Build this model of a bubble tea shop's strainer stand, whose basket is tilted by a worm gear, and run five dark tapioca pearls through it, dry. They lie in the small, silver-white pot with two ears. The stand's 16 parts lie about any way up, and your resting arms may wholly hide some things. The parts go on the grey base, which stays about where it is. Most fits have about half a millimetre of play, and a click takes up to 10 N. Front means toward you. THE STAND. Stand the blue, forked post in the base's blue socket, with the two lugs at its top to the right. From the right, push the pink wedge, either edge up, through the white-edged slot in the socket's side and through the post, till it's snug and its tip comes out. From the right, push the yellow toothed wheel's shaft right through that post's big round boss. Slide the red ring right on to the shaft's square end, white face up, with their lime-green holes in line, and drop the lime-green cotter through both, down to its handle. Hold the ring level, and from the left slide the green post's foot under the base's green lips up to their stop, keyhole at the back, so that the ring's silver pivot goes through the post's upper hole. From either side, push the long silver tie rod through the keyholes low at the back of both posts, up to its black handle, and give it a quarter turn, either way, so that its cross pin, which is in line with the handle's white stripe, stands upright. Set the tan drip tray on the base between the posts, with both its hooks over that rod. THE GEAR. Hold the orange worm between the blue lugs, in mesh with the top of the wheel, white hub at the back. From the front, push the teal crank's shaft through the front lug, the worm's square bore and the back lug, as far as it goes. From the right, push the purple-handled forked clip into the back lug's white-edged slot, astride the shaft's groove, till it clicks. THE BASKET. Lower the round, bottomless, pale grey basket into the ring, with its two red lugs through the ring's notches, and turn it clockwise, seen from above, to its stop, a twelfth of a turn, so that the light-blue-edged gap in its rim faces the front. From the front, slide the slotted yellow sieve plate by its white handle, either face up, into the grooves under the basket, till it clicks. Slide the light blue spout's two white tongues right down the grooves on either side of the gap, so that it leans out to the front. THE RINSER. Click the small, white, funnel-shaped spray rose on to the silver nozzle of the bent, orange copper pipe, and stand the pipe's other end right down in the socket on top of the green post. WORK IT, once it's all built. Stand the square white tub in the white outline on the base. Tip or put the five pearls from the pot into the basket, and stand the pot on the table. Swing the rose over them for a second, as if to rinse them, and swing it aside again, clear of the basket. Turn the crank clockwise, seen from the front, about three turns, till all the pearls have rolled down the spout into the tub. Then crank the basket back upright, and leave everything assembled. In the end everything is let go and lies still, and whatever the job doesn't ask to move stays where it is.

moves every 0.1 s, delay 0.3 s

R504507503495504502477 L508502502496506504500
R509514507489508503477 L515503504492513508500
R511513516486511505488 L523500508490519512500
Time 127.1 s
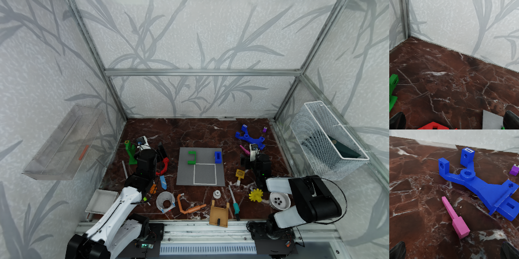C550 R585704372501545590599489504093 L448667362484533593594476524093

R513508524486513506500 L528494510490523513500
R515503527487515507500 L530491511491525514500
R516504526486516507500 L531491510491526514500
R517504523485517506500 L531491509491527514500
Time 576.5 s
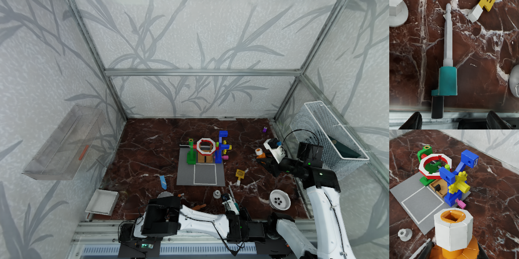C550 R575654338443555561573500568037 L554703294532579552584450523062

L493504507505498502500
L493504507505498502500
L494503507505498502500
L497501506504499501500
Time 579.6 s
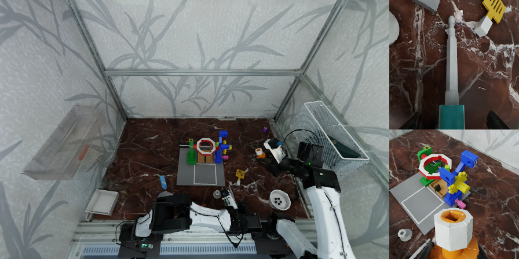C550 R575654338443554561573500568037 L555712302529577557584451523062

L501502498
L501501499
hold
hold
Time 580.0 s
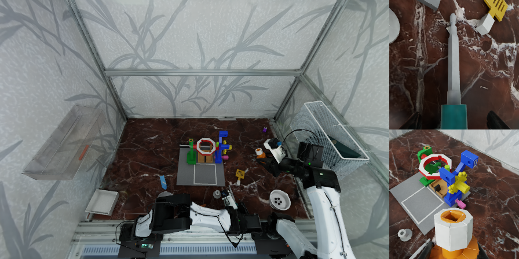C550 R575654338443554561573500568037 L555713302529577556584451523062

hold
hold
L500500500500499500460
L500500500500499500460
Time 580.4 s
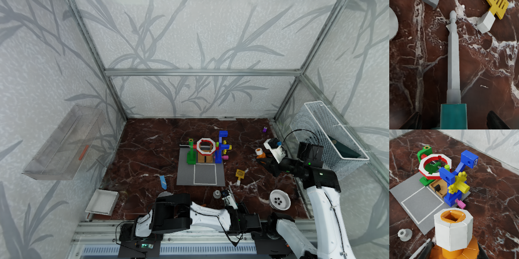C550 R575654338443555561573500568037 L555713302530578555584451523062

L500500500500499500460
L500500500500499500476
L500500500500499500477
L500500500500499500477
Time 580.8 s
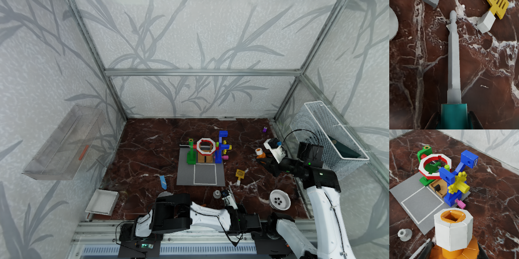C550 R575654338443555561573500568037 L555713302530578555584452523024

L500500500500500500477
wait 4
R499499503493503503490 L496490501500500503490
R498498507485507506490 L493480502501501505490
R495495513479509508490 L494466505503502504490
R491498517474510510490 L496455508504503501490
R489501518473511510490 L498445516507506498490
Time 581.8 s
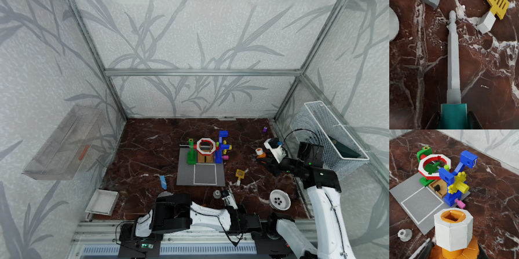C550 R575653339443555561574501567037 L555713302528578555585453523024

R489501517473512509490 L500436522510507495490
R491501512478510507490 L502438522511507493490
R490501512480510506490 L498441524513507495490
R489503512480509506490 L494444525514508496490
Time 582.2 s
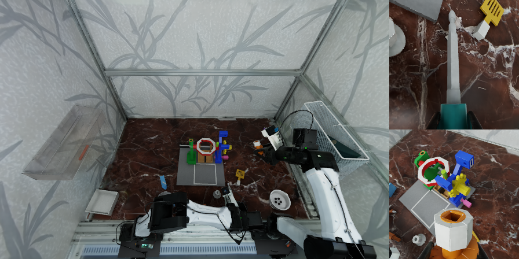C550 R573650346443563552578521559037 L553707304526579556588457520024

R487504514479509505490 L491445528515508497490
R485506516478509504490 L486444530515506496490
R483508516478510504490 L483444529515505496490
R484509514479510503490 L483447526514505496490
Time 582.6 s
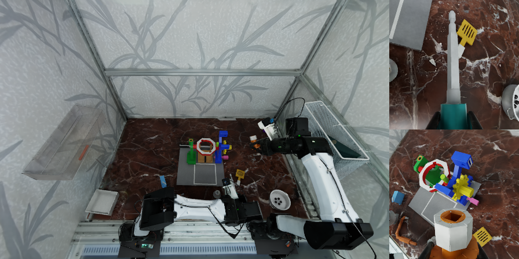C550 R569649352443569545581535547037 L552694310531574560588454511024

R480512516477512502490 L485453524512505496490
R475514519474513502490 L489458522510505495490
R470518521473514501490 L492469522508503496490
R469523521473515499490 L494476521506501496490
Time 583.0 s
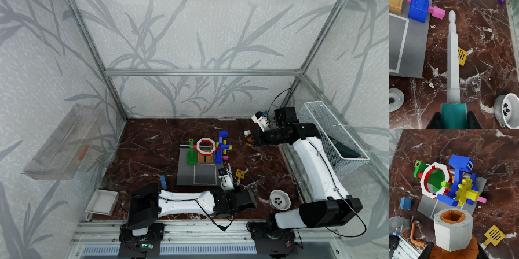C550 R565649358444574538582545535037 L548684317534568564588453503024

R477522512477513498490 L497481515504500496490
R478521512482511498490 L499482508503501496490
R479521511486509498490 L501483502503502495490
R477520513489507498490 L502483501503502495490
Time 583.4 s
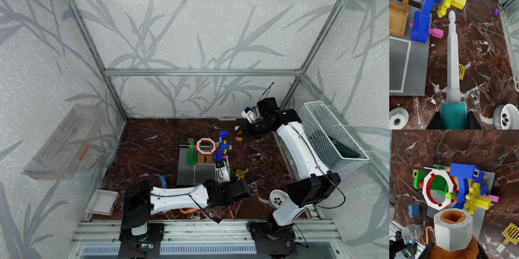C550 R555652366446580527584551516037 L544679325535565568588453499023

R479523511491505498490 L502483500503502495490
R484523508493503499490 L502483500503502495490
R488520507496502499490 L502483500502502495490
R493518504 L501484500502501495490
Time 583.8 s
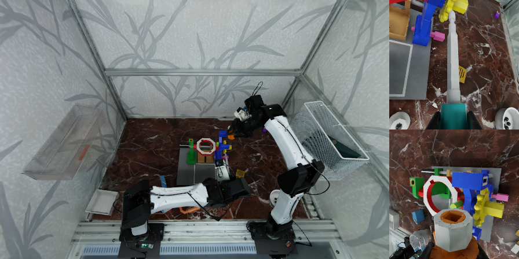C550 R547657372449584520586551502037 L544678327534564569589454499023

R495520500497500499490 L501486500502501496490
R497523497496500499490 L501492500
R498518496496499499490
R498515496 L500503500
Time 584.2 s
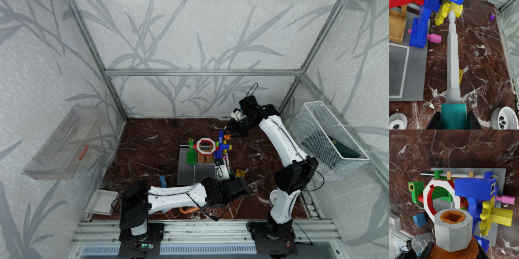C550 R544661374450584518586552499037 L544675327537562569587451498023

R498513495 L499503500
R498514494
R498509494
R498501495
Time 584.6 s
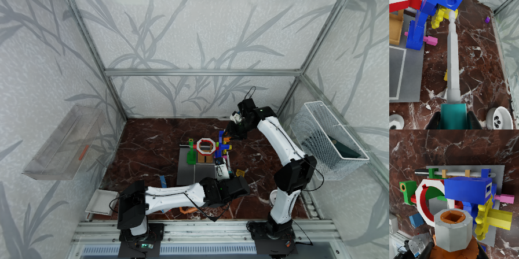C550 R544665373450585516586551497037 L544674327538561570586450497023

R498498496
R498499495
R498499494
R498499495
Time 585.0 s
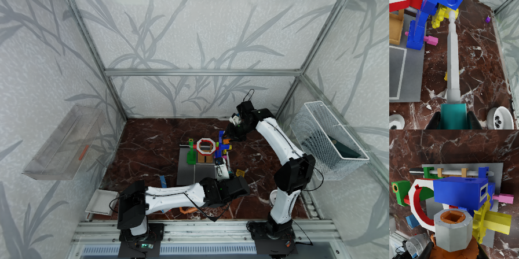C550 R544668373451586515586550496037 L544674327538561570587450497023

R498498496
R499499498
hold
hold
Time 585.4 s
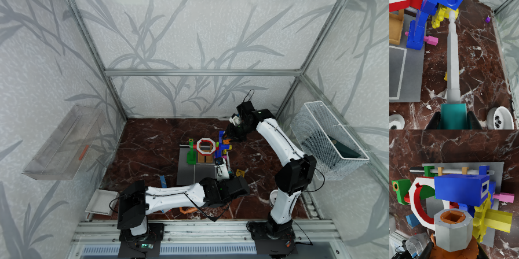C550 R543668372451586515586550497037 L544674327538561570587450497023

hold
hold
hold
R500499503501499500490
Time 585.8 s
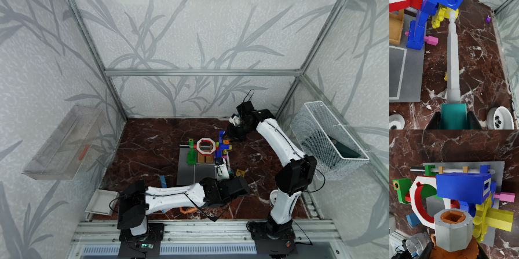C550 R543668372451586515586550497037 L544674327538561570587450497023

R501499506502498501490
R501498506503498501490
R501500507503499501490
R500502507
R501506504
R502508501500499499490
R502507500
R502502502
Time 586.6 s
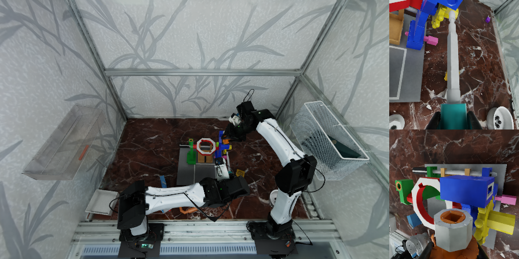C550 R543668373450585516586551499037 L544674327538561570587450497023

R503501502
R503500502
R503500502
R503500502
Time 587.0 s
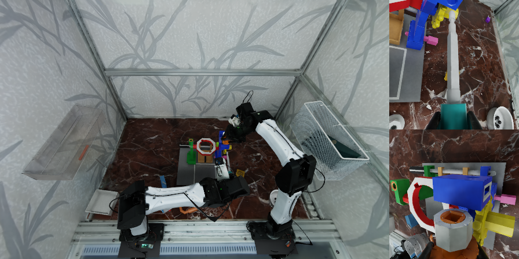C550 R543670372450585515586551498037 L544674327538561570587450497023

R502500502
R501500502
hold
hold
hold
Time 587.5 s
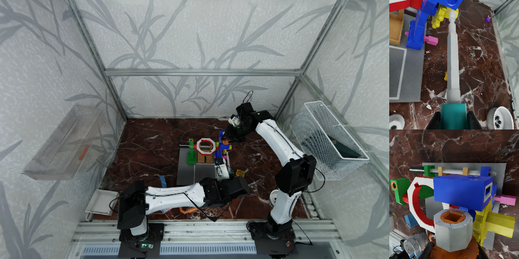C550 R543670372450585515586551499037 L544674327538561570587450497023

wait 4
R501499509503502500490
R502497518506503499490
R502498517506502499490
R502500514505502499490
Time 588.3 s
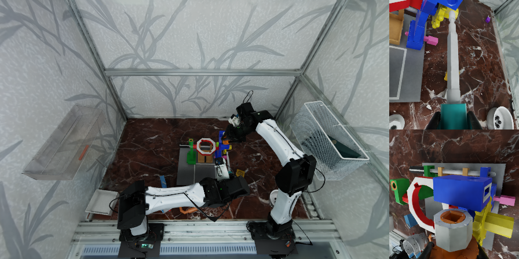C550 R543670372450585515586551500037 L544674327538561570587450497023

R502507509501501499490
R502513502498501498490
R501514500497501498490
R499516496495500499490
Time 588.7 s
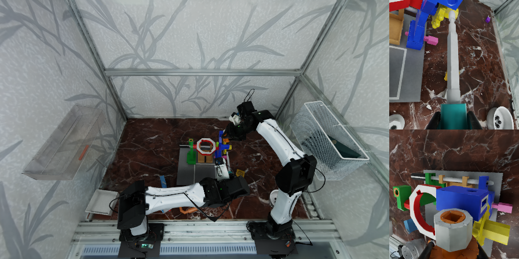C550 R544669375450585520586550501037 L544674327538561570587450497023

R498516493494499500490
R497515491494499501490
R497518490493499500490
R497520488492499500490
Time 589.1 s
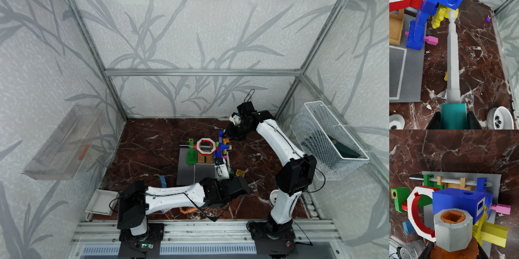C550 R544669376451585520587550501037 L544674327538561570587450497023

R499521489491499499490
R499523489492499499490
R498525490492499499490
R498524489492499499490
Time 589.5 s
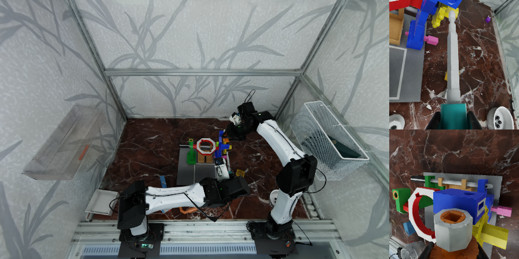C550 R544670376450584522586551501037 L544674327538561570587450497023

R498524489491499499490
R499524488490499498490
R499524488490499498490
R499524488490499498490
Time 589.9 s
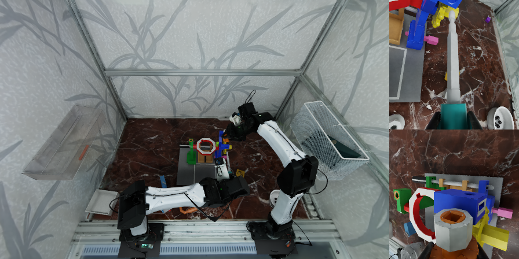C550 R544670377449583523585552502037 L544674327538561570587450497023

R499524488490499498490
R499524488490499498490
R499524488490500498490
R499524488490500498490
R499524488490500498490
R499524488490500498490
R499524488489500498490
R500512488490500498490
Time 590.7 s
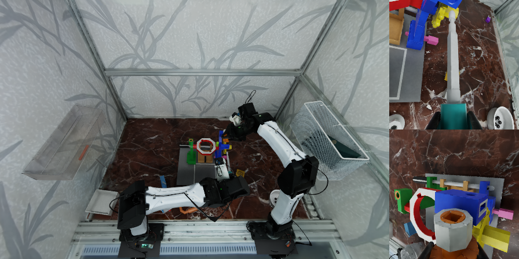C550 R544670377448582523585552503037 L544674327538561570587450497023

R501500487492500498490
R501498487491500498490
R500498487490500498490
R498496493493500498490
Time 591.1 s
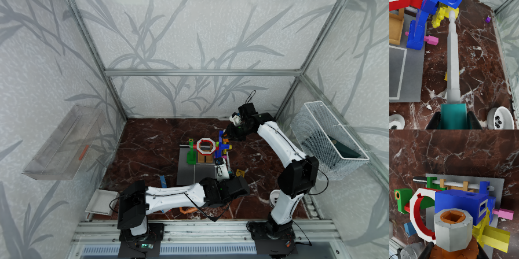C550 R544670376449583523585552503037 L544674327538561570587450497023

R497495496494500499490
R496497500498500500490
R495500504500500500490
R495502505501500501490
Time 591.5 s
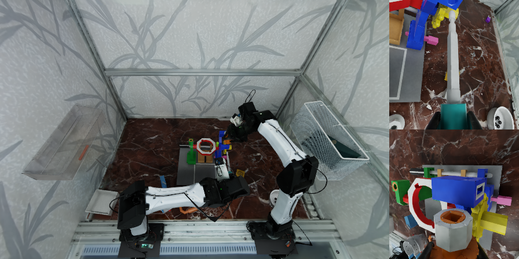C550 R545668373450585516586551499037 L544674327538561570587450497023

R496505504
R496508502500500500490
R497508501
R497504501
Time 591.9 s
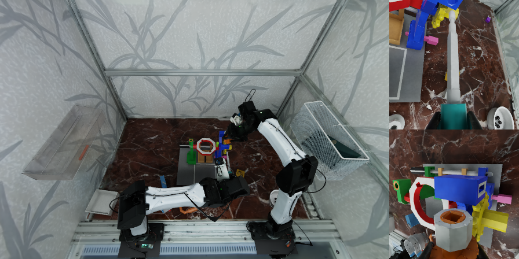C550 R545668373450585516586551499037 L544674327538561570587450497023

R496501502
R496501502
R497500502
R497500502
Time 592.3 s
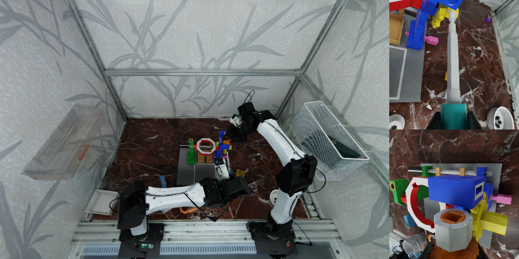C550 R545669373450586515586550499037 L544674327538561570587450497023

R497501501
R498501501
hold
hold
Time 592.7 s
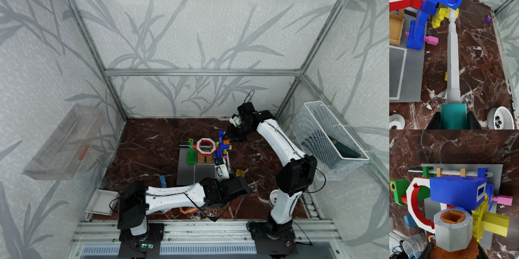C550 R544669373450585515586550499037 L544674327538561570587450497023

hold
hold
R501499508502501500490
R502497517505502499490
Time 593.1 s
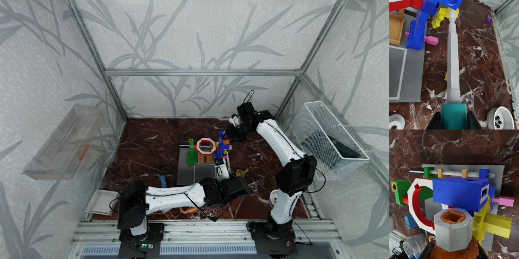C550 R544669373450585516586551500037 L544674327538561570587450497023

R502498517506502499490
R502499516505502499490
R503503512504501499490
R503508509502501499490
R503508509
R501508505500501500490
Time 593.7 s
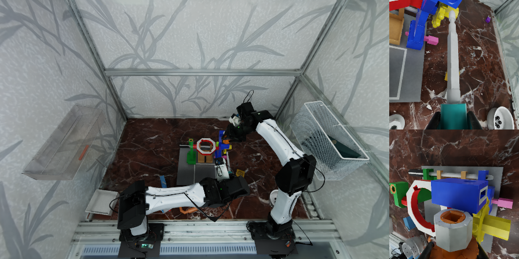C550 R544670374451585516586550499037 L544674327538561570587450497023

R499507503500500500490
R499506501499500501490
R500507501
R500508500499500501490
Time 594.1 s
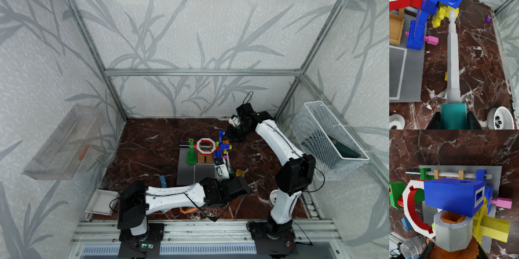C550 R544672374451586516587550499037 L544674327538561570587450497023

R500506501
R499504502
R499503503
R499502502
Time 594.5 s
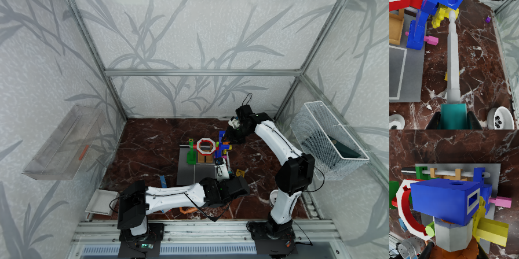C550 R544675373452586514587549498037 L544674327538561570587450497023

R499499501502500502490
R499498502
R499497501
R499496501
